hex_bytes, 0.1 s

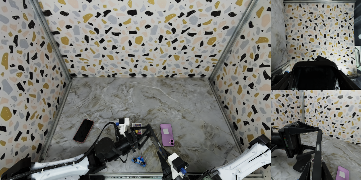R 113 606 196, -49 1 87, 87 -8 49, 19. L 58 615 286, 88 -11 47, -9 -99 -6, 74. Camera 889, 1 76 65, 100 -1 0

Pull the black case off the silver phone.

7FB7FF7FD7FF7F47F8CBF7FE8018048008008005AF
